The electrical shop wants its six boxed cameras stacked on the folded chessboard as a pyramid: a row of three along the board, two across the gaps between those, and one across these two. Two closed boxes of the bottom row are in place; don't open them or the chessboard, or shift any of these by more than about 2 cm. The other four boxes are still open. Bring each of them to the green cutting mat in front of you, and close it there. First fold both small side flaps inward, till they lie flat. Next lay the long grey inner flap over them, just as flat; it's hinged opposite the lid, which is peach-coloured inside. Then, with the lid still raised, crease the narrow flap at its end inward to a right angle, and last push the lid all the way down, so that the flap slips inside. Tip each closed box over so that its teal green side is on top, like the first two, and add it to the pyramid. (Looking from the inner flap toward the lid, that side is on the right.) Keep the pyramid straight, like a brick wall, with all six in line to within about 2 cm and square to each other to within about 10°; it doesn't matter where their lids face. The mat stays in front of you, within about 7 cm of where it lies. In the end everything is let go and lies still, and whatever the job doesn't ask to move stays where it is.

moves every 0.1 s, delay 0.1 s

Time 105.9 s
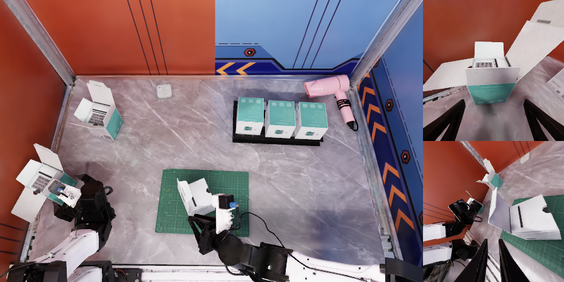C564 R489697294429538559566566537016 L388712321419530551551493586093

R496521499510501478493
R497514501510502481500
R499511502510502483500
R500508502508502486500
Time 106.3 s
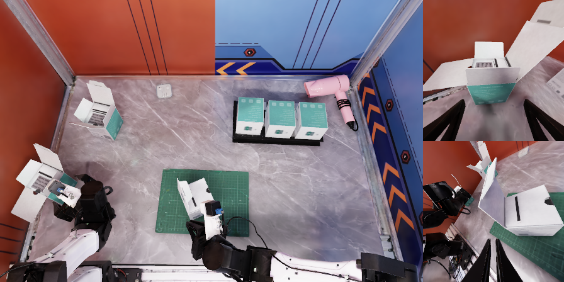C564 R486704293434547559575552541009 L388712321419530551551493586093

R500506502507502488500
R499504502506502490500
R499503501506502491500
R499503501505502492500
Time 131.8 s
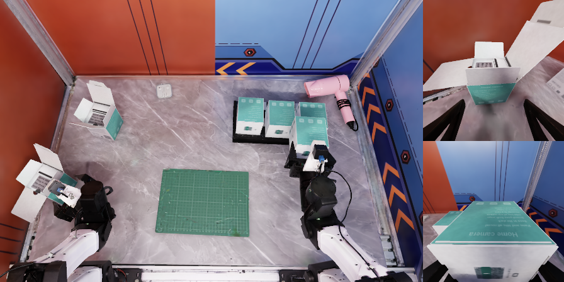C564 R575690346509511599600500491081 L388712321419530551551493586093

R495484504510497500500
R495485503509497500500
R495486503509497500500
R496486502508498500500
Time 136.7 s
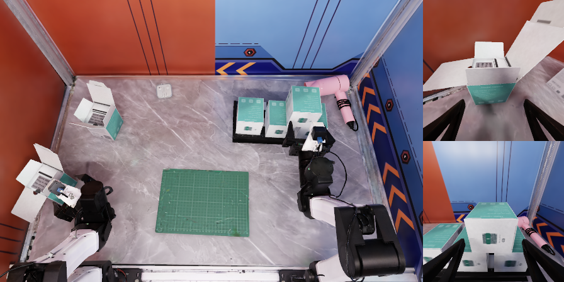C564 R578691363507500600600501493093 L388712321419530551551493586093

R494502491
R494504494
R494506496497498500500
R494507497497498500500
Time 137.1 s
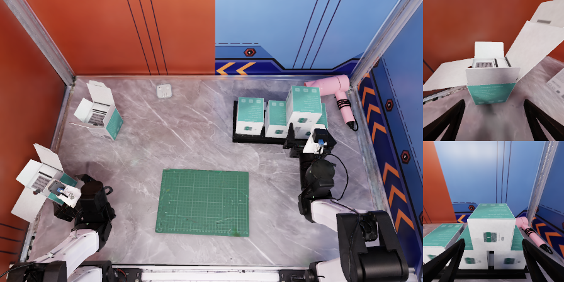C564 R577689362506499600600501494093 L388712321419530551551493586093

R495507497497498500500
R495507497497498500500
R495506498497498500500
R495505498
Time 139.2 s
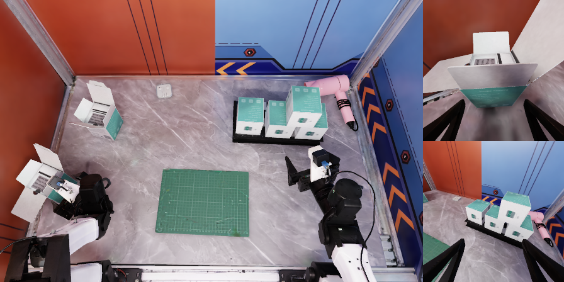C564 R568686335471527592594489533093 L383717324416535542545501589093

R486507460481480491500 L491499508
R485509458481479491500 L489499509501498500500
R485509457481479491500 L487499510502500500500
R486508455482479492500 L485501508501500500500
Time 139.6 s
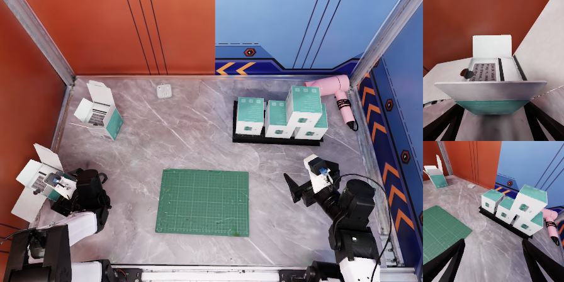C564 R565685325458543580585487551093 L379717326415534539542500591093

R486506454483479492500 L485503507500500500500
R486504453484479492500 L491502506
R485502452484479492500 L495502505499501500500
R485502452484479493500 L499502503
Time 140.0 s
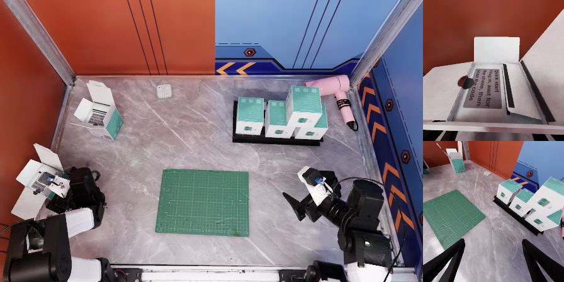C564 R561685313449557565573488567093 L375718326414534537540500592093

R485502451483479493500 L499502502
R486502451483479493500 L500502502498502499482
R486502451482479493500 L500502501498502499482
R486501451483479493500 L500503501498501500489
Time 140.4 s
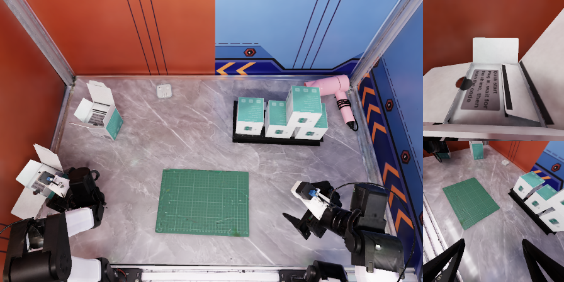C564 R557684301444568547559492580093 L375718327414534537540499592082

R487500450483479493500 L500503500498501499494
R493501463487486495500 L500505497495501499494
R497502477490492496500 L501507494493500498494
R500502487493496498500 L505501492492500498504
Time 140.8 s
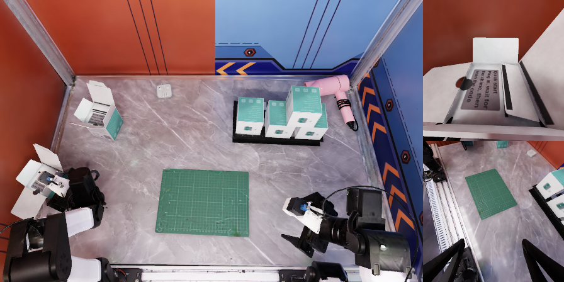C564 R553684291441575530545499589093 L375718327414534537540500592081

R500501493495497499500 L509494490491500498500
R501499496496498499500 L509495489492500499500
R501498498497499499500 L508491493496500500500
R501498499 L506488499
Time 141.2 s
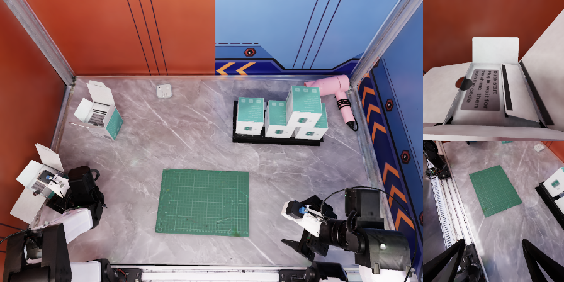C564 R553685290442577527543502590093 L376717325415538536541505591081

L505485501502499501500
L504483502504499502500
L503481503506499502500
L502479504508499503500
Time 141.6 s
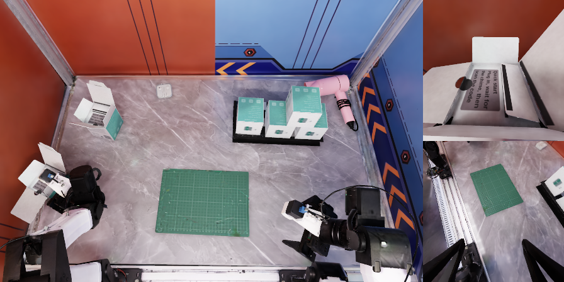C564 R553684289442577526543502590093 L378716325416540536542508590081

L502476506509499503500
L501474507510498503500
L501476507509498503500
L500478506509498503500
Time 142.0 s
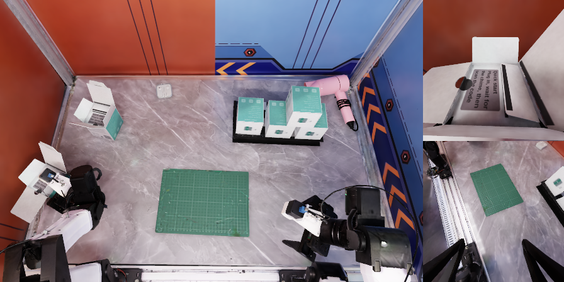C564 R553684289442577526543502590093 L379714325416540537543507590081

L500480505509498503500
L499481504508497503500
L499481504508497503500
L499481504508497503500
L499483503508497503500
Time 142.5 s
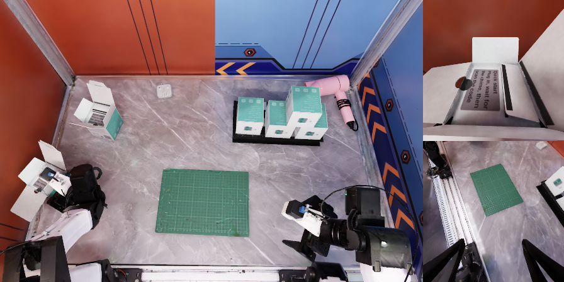C564 R553684289442577526543502590093 L379713326416539538543505590081

L498487501506498502500
L498493500504498501500
L499497501
hold
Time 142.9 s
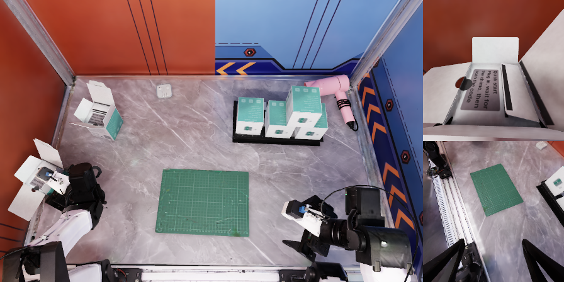C564 R553684289442577526543502590093 L379709326414535538541501591081

hold
hold
hold
hold
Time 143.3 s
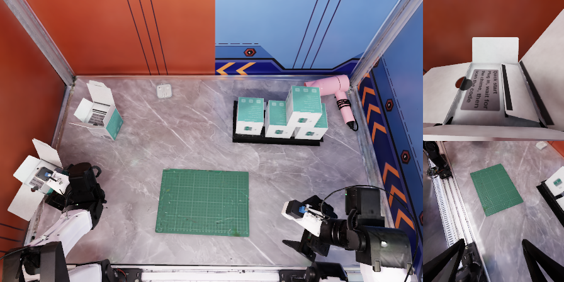C564 R553684290442577526543502590093 L379709327414534538541500591081

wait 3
L500502500
hold
L508504502497507500500
L515505503496514500500
L521505504495519499500
L524504504495522499500
L530502502495525499500
L535503500494527499500
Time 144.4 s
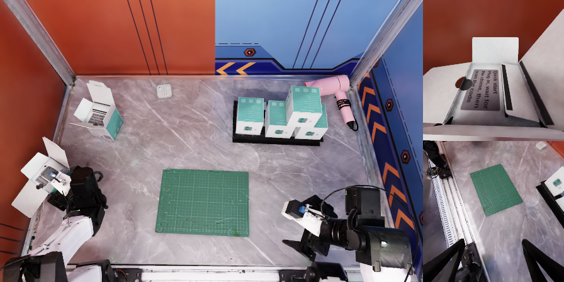C564 R553684290442577526543502590093 L384709328422536551555502583081

L539504498494529500500
L540506498493530500500
L541508497493531500500
L542509497493532499500
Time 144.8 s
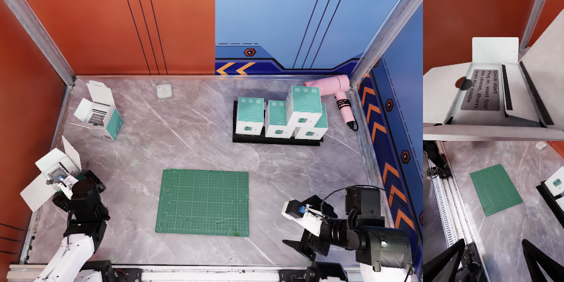C564 R553684290442577526543502590093 L396706327440536571577502564081

L543509498493532499500
L545509498494532499500
L544509498494532500500
L543510496495532500500
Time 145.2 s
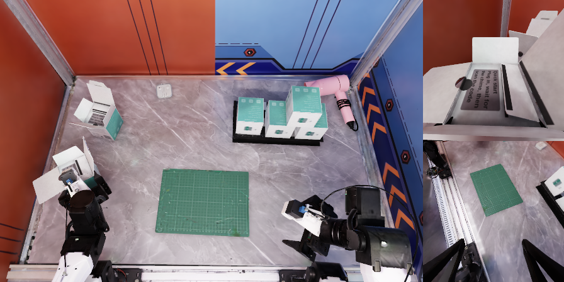C564 R553684290442577526543502590093 L405704326459537583590501544081

L541508496496531500500
L541507496497532499500
L542505496498532499500
L543504495500533499500
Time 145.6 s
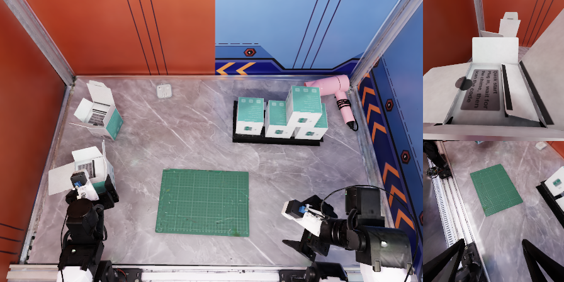C564 R553684290442577526543502590093 L415703325481537591598500520081

L545500495501534500500
L546497495503534500500
L546494495504535500500
L546490494505535500500
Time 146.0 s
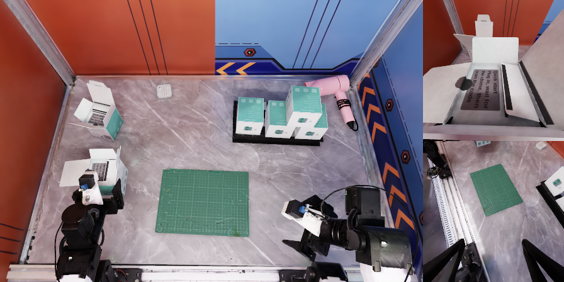C564 R553684290442577526543502590093 L424702324506536593600499494081

L544491493505534500500
L543491493505534500500
L542488493507534501500
L541484493509534501500
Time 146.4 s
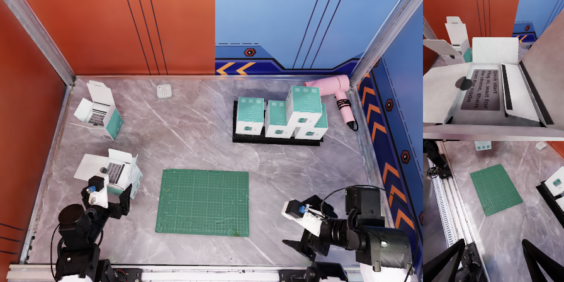C564 R553684290442577526543502590093 L433702322530536588595498469081

L543482493511534501500
L545477492513535501500
L545476492514535501500
L545477491514535501500
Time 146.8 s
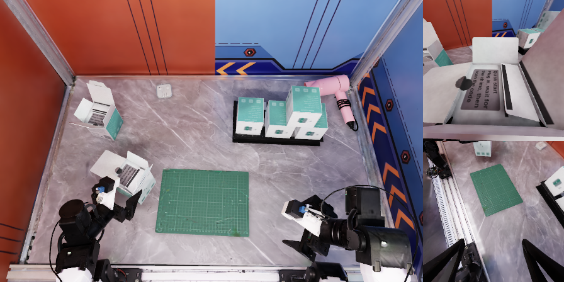C564 R553684290442577526543502590093 L442703320551535579584498446081

L544479490514535500500
L543481489513534500500
L542482488513534499500
L542480488514534499500
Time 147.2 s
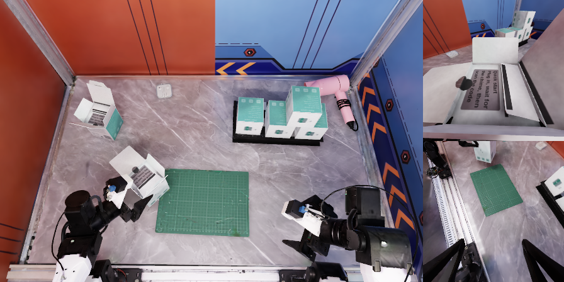C564 R553684290442577526543502590093 L452703319569534563567500426081

L542482487513534498500
L542484486513534498500
L542486484512534498500
L541488483512534497500
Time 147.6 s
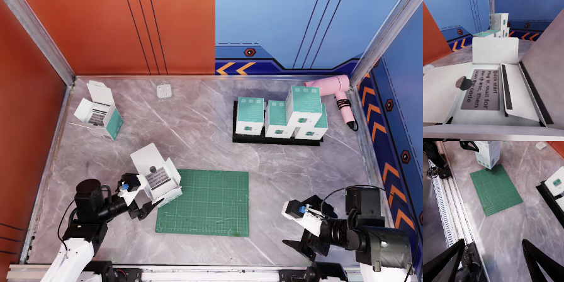C564 R553684290442577526543502590093 L462703318583533545546504411081

L540490481510534496500
L540492478508534496500
L539492477507534496500
L538492475506534495500
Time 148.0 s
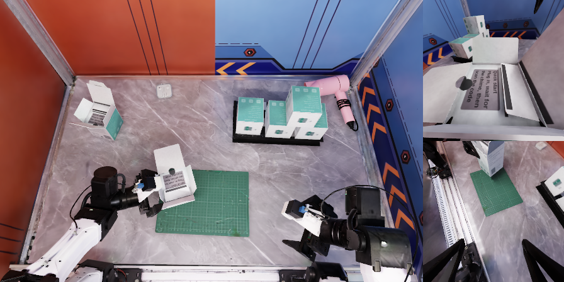C564 R553684290442577526543502590093 L474703317592533523521511403081

L536494474504534495500
L534496472503533495500
L535495477502531495500
L534493481501527494500
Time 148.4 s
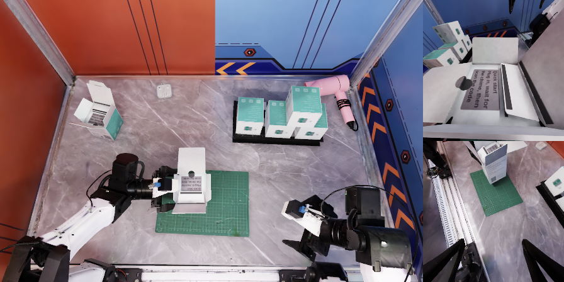C564 R553684290442577526543502590093 L485704316594535501494517402081

L526492484499522493500
L519496481495516494500
L515500479492513495500
L513503478490511495500
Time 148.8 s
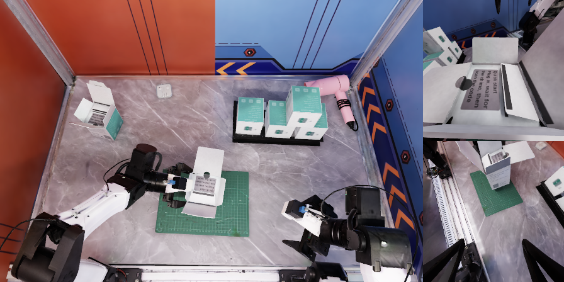C564 R553684290442577526543502590093 L492705316593536490482520404081

L513502480490510495500
L510499483491508495500
L509497486492507495500
L509496487493507495500
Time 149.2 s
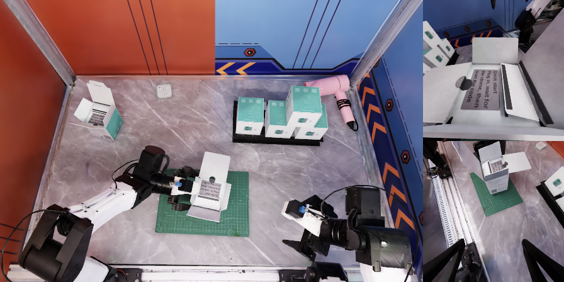C564 R553684290442577526543502590093 L496708314592536485478515404081

L509497487493506496500
L508498487492506496500
L506497487493506496500
L503496488493506496500
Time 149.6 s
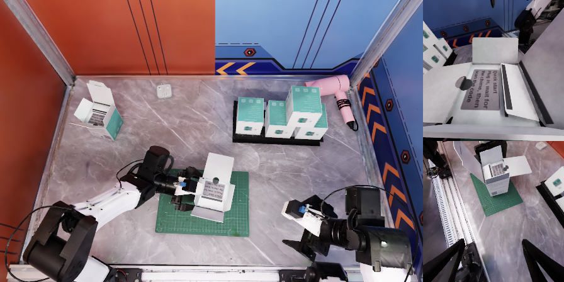C564 R553684290442577526543502590093 L498709314592537484477514404081

L502495488494505495500
L501494487494505495500
L501495487494506495500
L500496485493506496500
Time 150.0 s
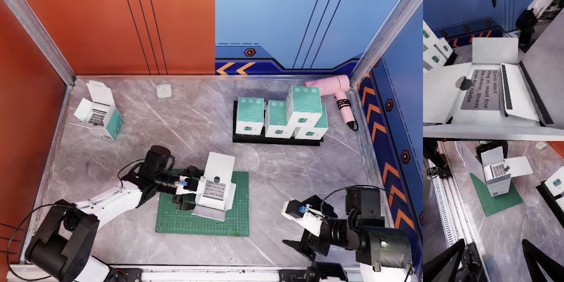C564 R553684290442577526543502590093 L498709315592536484478514403081

L500496485493506496500
L500495486494506496500
L500495488495505496500
L500496491496504497500
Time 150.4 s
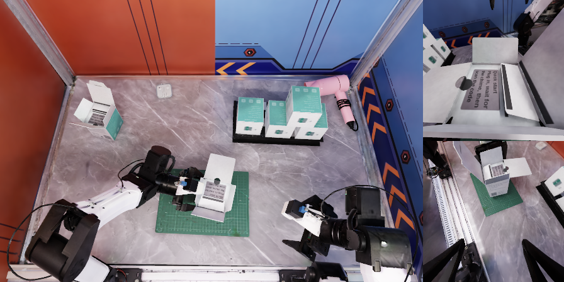C564 R553684290442577526543502590093 L498708313592534481475511404082

L500498494498503498500
L500499496
hold
hold
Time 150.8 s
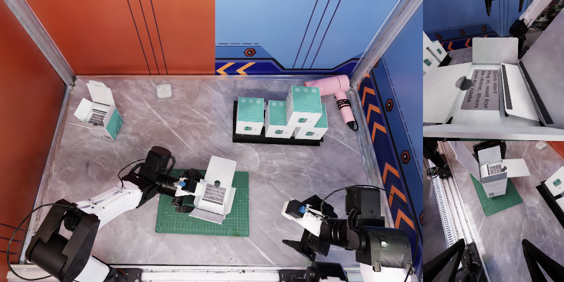C564 R553684290442577526543502590093 L498707311592532477473509404082

hold
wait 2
L500515501496499503500
L500530501491499505500
L500532501491499505500
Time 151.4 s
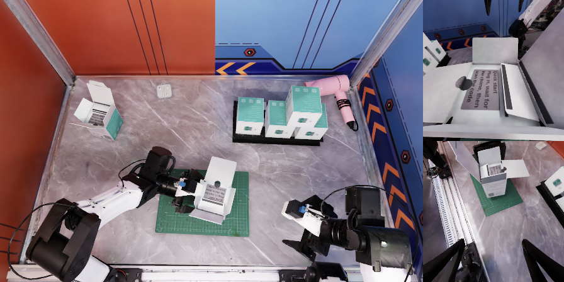C564 R553684290442577526543502590093 L498711311591533476473505404082

L500524501493499504500
L500509503
L501503503
L500503503500499501514
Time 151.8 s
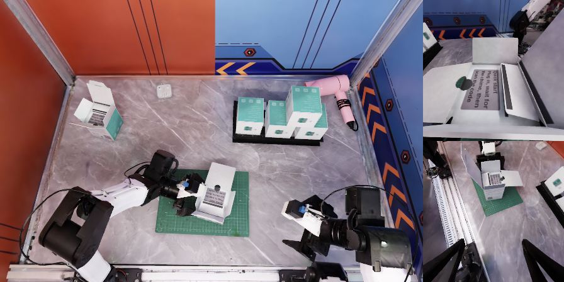C564 R553684290442577526543502590093 L498716310590534474473498404083

L500503503500499501513
L500503503499499501509
L500504504
L500504504
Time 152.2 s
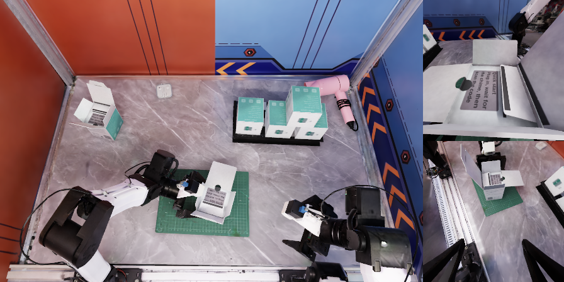C564 R553684290442577526543502590093 L498716310591533473472498404093

L499504504
L493504505500496502500
L486504507499494503500
L481504507499492503500
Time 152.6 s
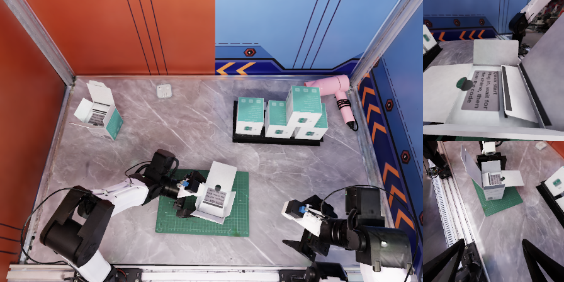C564 R553684290442577526543502590093 L498716311591532474473499404093

L477505506498491503500
L476500503500491502500
L478493503502491501500
L480489503504492501500
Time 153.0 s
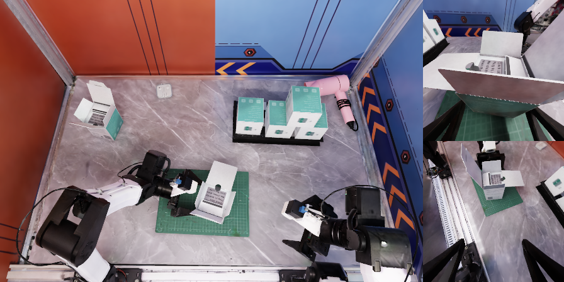C564 R553684290442577526543502590093 L492717313592533480480496402093

L483490503504493501500
L485494502502494501500
L486498500501494502500
L487498500501494502500
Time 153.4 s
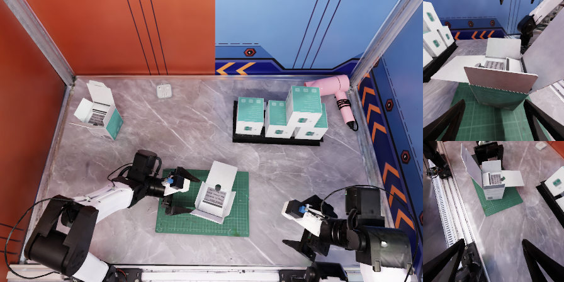C564 R553684290442577526543502590093 L488714315594532486485500401093

L487497500501495502500
L488496501502494502500
L489498500501495502500
L492500498500496502500
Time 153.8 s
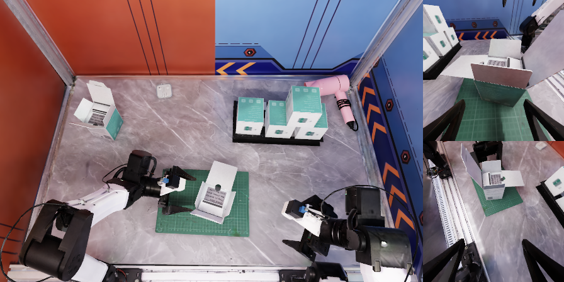C564 R553684290442577526543502590093 L486712315594532490488502401093

L494501499500497502500
L495502498500497502500
L495502498500497502500
L495502498500497502500
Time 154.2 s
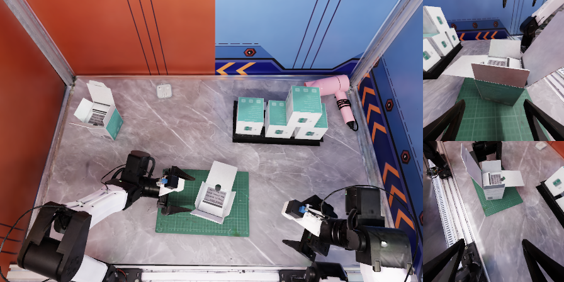C564 R553684290442577526543502590093 L485712315594532490489502401093

L496500500500498502500
L497500501
hold
hold
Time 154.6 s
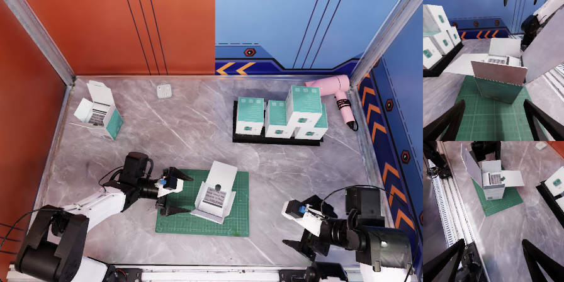C564 R553684290442577526543502590093 L484712315594533492491501400093

hold
hold
hold
hold
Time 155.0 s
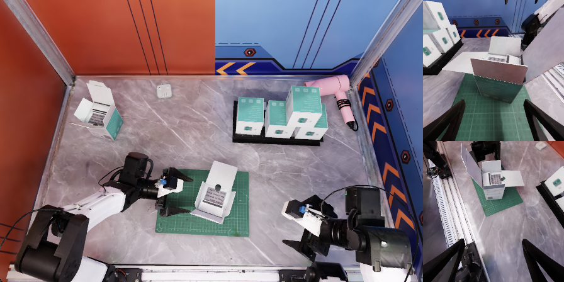C564 R553684290442577526543502590093 L484713314594534492491500400093

hold
L501498501
R490501511500503499474 L497498506501494500500
R480503522501505497474 L493498511500489500500
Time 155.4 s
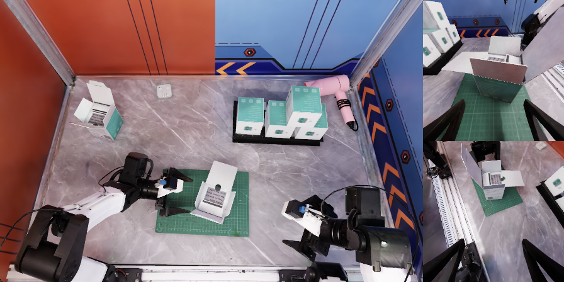C564 R552684290442577526543502590082 L484713315594534492491501400093

R475504530501508496485 L490499513499485500500
R472507532500509495471 L489500516498482501500
R469510531499507494472 L488500518497480501500
R472510525500504495484 L490499518498482500500
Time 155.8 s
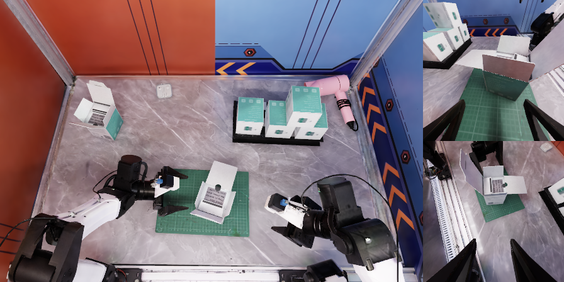C564 R540687295445581520539503592041 L480712318593535509509501400093

R470508525501503495474 L489499519498481500500
R468505525502502495474 L488500520498479500500
R470501521503500497486 L489500518498481500500
R468500523503500497491 L488498519499481500500
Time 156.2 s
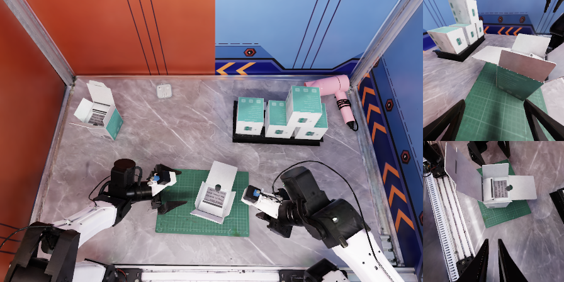C564 R531691299450585515536505593015 L478712322590536522524500403093

R470500522503500497492 L488498520499481500500
R469500520503499497500 L488498518499481499500
R479499516503500498500 L491499513499486499500
R483498514503500499500 L492499512499488499500
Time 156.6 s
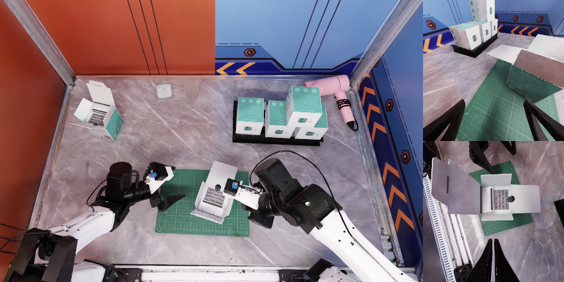C564 R523693304454588512534505594005 L475712326586538535538499408093

R484497512 L493499511499489499500
R482498511503499499500 L494499509500489499500
R484499510 L494499508500490499500
R486498510502499499500 L496499507500492499500
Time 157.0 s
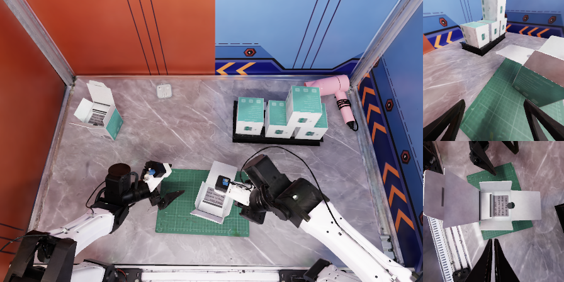C564 R519693306455589511533505594005 L473712328582539542546499411093

R488498509 L497498506500493499500
R488497508 L498499505500494499500
R489499507502499499500 L498499504500494499500
R489498507 L498499504500494499500
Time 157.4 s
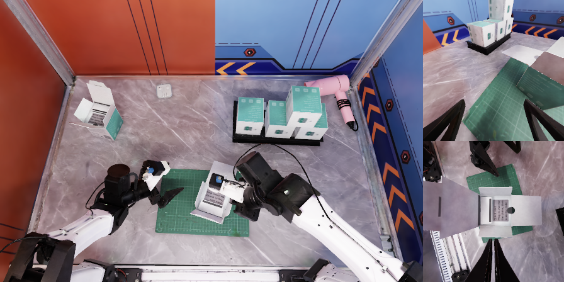C564 R516693307456589510532505595005 L472712330579539547551499414093

R492498506 L499499503501496499500
R495498504 L500499502501497498500
R497498504
R497498504
